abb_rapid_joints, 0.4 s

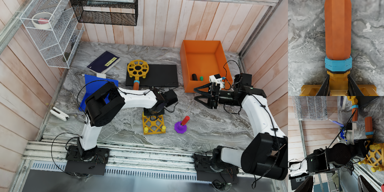R joints -8 70 52 -53 -73 18, 243 -178 234, 23 93 -27, -6 -26 -96, 66. L joints -57 114 75 -44 -17 -66, 253 10 23, 32 8 -94, 16 -99 -2, 22. Camera -186 33 894, 52 3 -85, 7 -100 1
T_ROB_R: MoveAbsJ [-7.5,70.3,51.6,-52.7,-72.9,18.4], vmax, fine, tool0;
T_ROB_R: g_MoveTo 65.9;
T_ROB_L: MoveAbsJ [-56.6,114.4,75.3,-44.4,-17.5,-65.5], vmax, fine, tool0;
T_ROB_L: g_MoveTo 21.9;

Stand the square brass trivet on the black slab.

T_ROB_R: g_MoveTo 65.8;
T_ROB_L: MoveAbsJ [-51.6,96.7,74.2,-46.0,-6.6,-44.1], vmax, fine, tool0;
T_ROB_L: g_MoveTo 0.0;
